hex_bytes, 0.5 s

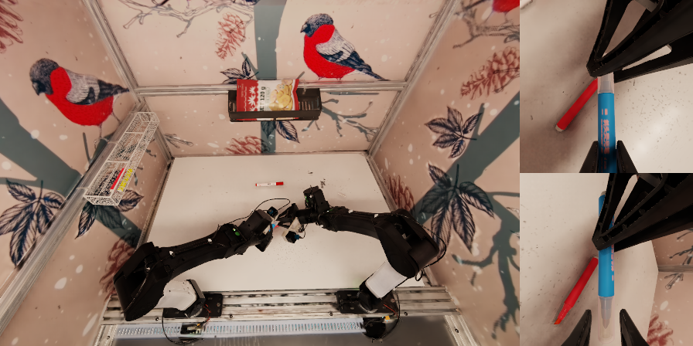R 67 787 394, -85 52 10, -45 -80 39, 27. L 12 784 340, 38 81 44, 75 0 -66, 14. Camera 881, -1 77 64, 100 1 0

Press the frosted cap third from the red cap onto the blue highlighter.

6567C55AB7B172B87AB2876371453F8EB83479FFFF
